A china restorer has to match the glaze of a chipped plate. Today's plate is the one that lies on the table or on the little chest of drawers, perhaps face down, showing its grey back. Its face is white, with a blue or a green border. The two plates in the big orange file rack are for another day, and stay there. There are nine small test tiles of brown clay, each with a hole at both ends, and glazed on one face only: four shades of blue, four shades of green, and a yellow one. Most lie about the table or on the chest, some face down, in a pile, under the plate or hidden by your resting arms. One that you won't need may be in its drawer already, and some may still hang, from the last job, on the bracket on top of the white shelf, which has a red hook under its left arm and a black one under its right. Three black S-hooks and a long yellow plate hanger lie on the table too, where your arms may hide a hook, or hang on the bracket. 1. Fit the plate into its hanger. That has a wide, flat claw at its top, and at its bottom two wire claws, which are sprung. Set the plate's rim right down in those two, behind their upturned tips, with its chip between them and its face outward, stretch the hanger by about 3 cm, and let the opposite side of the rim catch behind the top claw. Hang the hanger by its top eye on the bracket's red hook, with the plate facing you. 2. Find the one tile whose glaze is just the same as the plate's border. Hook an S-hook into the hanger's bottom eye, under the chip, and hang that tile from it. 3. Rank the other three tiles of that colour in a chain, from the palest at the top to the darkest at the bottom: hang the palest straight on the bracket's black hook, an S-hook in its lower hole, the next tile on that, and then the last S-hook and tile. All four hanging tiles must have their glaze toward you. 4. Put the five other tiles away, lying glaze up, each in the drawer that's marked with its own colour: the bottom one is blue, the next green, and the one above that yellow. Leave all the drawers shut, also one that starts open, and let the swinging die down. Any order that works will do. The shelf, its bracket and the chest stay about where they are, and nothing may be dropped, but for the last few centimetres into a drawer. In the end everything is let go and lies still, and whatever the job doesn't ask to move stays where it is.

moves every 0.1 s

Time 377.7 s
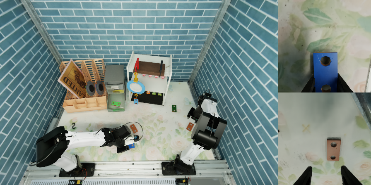C550 R595711355496600506580507440051 L482726313538592505521496402034

R513510492492501495500 L493508500501500504500
R504506491494500498500 L494505501501500504500
R501505492495500500500 L494505501501500504500
R499505492495500501500 L494504501501500504500
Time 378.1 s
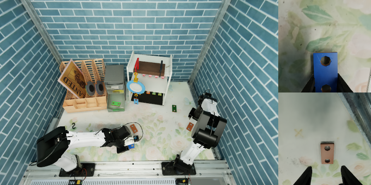C550 R599712355502600503580500440051 L482728313538592505521497402034

R498505493495500501500 L494504501501500504500
R498505494496500502500 L495504500501500504518
R498504495497500501500 L495503500501500503518
R498502495 L496501499500500502512
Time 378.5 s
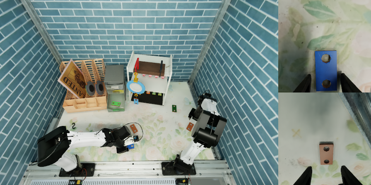C550 R599713355502600501580499440051 L480728314536593506522498402051

R498501496 L498500498
R498501497 L499500498
R498501498
R499501498
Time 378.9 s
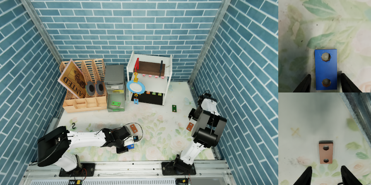C550 R599713354502600500580498440051 L480729314535593506522498402051

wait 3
R500512501501500500500
R501521502
R502526503503500499500
R502524505503500499500
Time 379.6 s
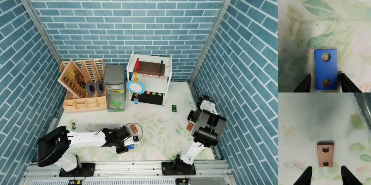C550 R598718352501600498580498440051 L480729314535593506522499402051

R503520506503500499500
R503516507503500499500
R502514505
R502513504
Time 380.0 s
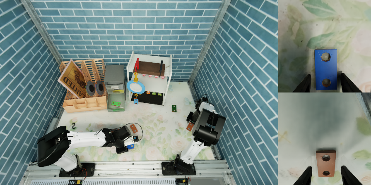C550 R598723353502600500580498440051 L480729314535593506522499402051

R501510504
R501510503
R500510501500500500500
R500510500
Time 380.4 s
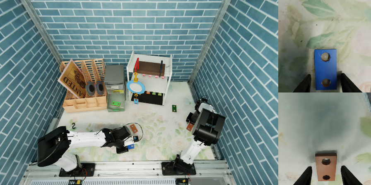C550 R598725353502600500580498440051 L480729313535593506522498402051

R500508501
R500506501
R501504502
R500504502
R500504502
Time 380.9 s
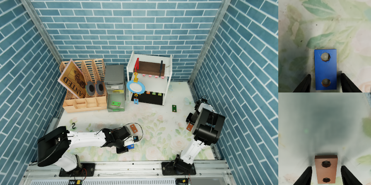C550 R598726353502600500580498440051 L480729313535593506522498402051

R500503501
R500503501500500500495
R500502501500500500495
R500501501501500500490
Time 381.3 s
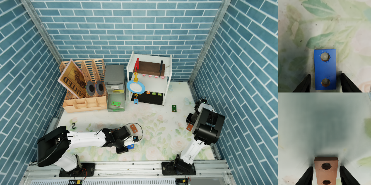C550 R598727353502600499580498440047 L480729313535593506522498402051

R500500501501500500490
R500499500500500500490
R500499500500500500490
R500499500500500500490
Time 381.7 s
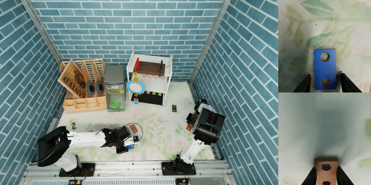C550 R598728353502600500580498440034 L480729313535593506522498402051

R500499501501500500490
R500499501500500500495
R500499501500500500495
R500499500500500500495
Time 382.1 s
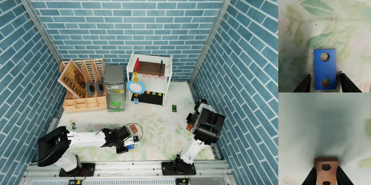C550 R598728353502600500580498440034 L480729313535593506522498402051

R500499501500500500505
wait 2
R492481499500499502500 L493483498499501500500
R484462496499499505500 L486465496497501500500
R461448499506493513500 L490448504493496487500
R440439503514487521500 L497441513490490475500
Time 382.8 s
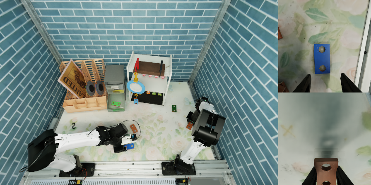C550 R594719353497600501581503442034 L478717313542591503523493403051

R421441501518483527500 L497447520487486468506
R414446500519481531500 L499452518484486465506
R411450498518480533500 L500456517483486463506
R411453496518480534500 L503452519483485461500
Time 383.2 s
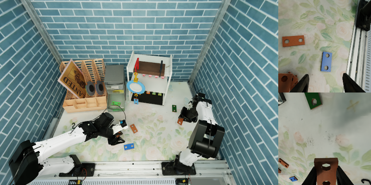C550 R571703355471594518586534461034 L476702320569572503535471411058

R411452497519480534500 L505447522484485459500
R412449498520481534500 L505442525486485457500
R413447499520481534500 L504439526487485457500
R415445500521481534500 L502436526488485456500
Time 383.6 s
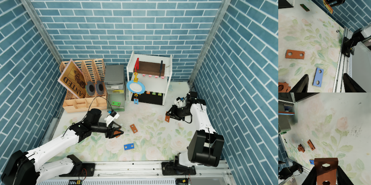C550 R546690354441577523577563487034 L476688327590542510535444425059

R416443501521482535500 L500433526489484456500
R418440503522482535500 L497431527490483455500
R418436504523482535500 L495431527490483455500
R419433504524481535500 L492429527490482455500
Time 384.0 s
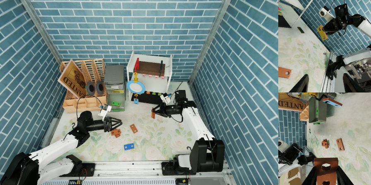C550 R520677353417552521555582513034 L477674333597508523520422441059

R421432501524480535500 L492439526490483460500
R423430499525480535500 L491447523491483464500
R431434497523481533500 L492461517496487474500
R437437496522482531500 L492472510499491482500
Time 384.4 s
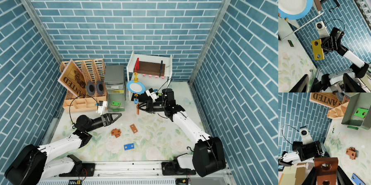C550 R496664353403523511525590535034 L477663339592485535505413451059

R448451497518485525500 L492481507502493489500
R457463497514487520500 L493488504502495493500
R476472496511492514500 L494493504502496495500
R489476496509496510500 L495495503502496496500
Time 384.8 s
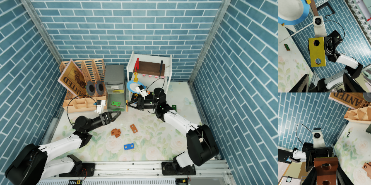C550 R483658353400507501506590543034 L476659340591480537501413451059

R498479496508498507500 L496496503502497497500
R499484496507498505500 L497497502502497498500
R499488495506498504500 L498498501
R500490495505498503500
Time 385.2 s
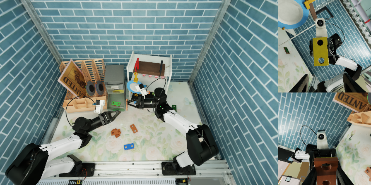C550 R483655353400503501503589546034 L475658341589477540500413450059

R500492496504498502500
R500495496503499501500
R500497497
R500497498
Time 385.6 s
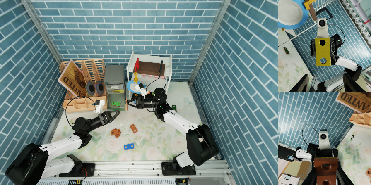C550 R482654353400502500501588548034 L475658341589477540500414450059

R501498499
R501498499
R501498499
hold
hold
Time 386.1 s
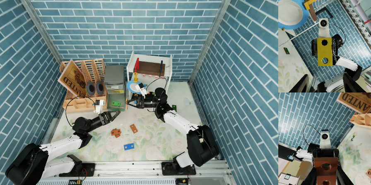C550 R483652352400501500501587549034 L475658341589477540500414450059

hold
R500502501
R500502501
R500502501
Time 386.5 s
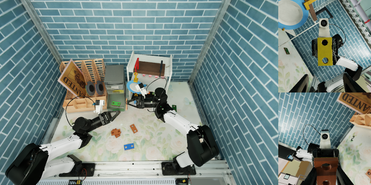C550 R483652352400501500501587550034 L475658341589477540500414449059

R500502501
L509498505
L516496510
L520492513500501501500
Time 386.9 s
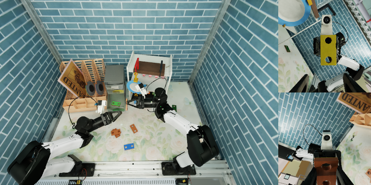C550 R483653352400502500501587550034 L478661341590480539501412452059

L513487512
L510484510503498498500
L510487508502498498500
L511488509
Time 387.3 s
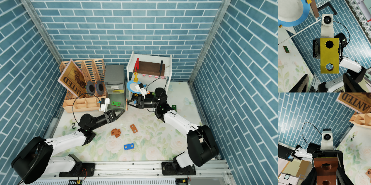C550 R483653352400502500501587549034 L482659343590480538501413452059

L509487509502499498500
L508487508502499498500
L508488507502499498500
L509487506502499498500
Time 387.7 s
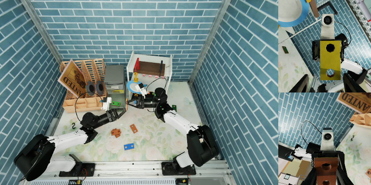C550 R483653352400502500501587549034 L484659345590480538501412452059

L509487507503499498500
L506488506502499498500
L504489506502499498500
L502489504502499498500
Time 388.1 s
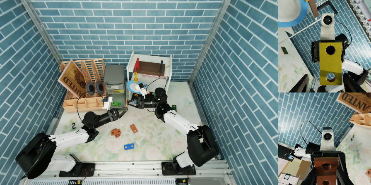C550 R483653352400502500501587549034 L486658345590480538501413451059

L502488504502499498500
L501489504502499498500
L501489504502499498500
L501491503502499498495
L501495502501499499495
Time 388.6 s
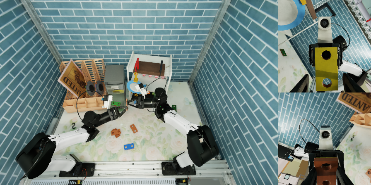C550 R483653352400502500501587549034 L486656346590478538500413450056

L500498501501499500490
L500498500501500500490
L500498500501500500490
L500499500500500500490
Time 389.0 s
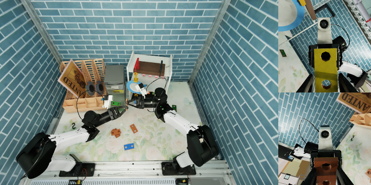C550 R483653352400502500501587549034 L486656346590478538500414450042

L500499500500500500490
L500500499500500500490
L500500499500500500490
L500500499500500500490
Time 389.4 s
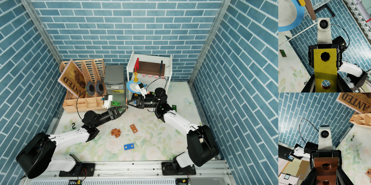C550 R483653352400502500501587549034 L486655346590478538500414450034

L500500500500500500495
L500500500500500500495
L500500499500500500495
L500500500500500500505
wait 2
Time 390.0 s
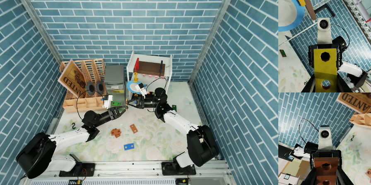C550 R483653352400502500501587549034 L486655346590478538500414450033

R500500500500500500518
R500500500500500500518
R500500500500500500512
hold
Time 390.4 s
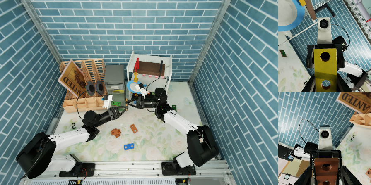C550 R483653352400502500501587549051 L486656346590478538500414450033

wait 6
R518507499499498499500 L486520498496499508500
R536513497497497497500 L472540496493498517500
R555526497496501489500 L458557493489495529500
R566530495496505483500 L452568492486493538500
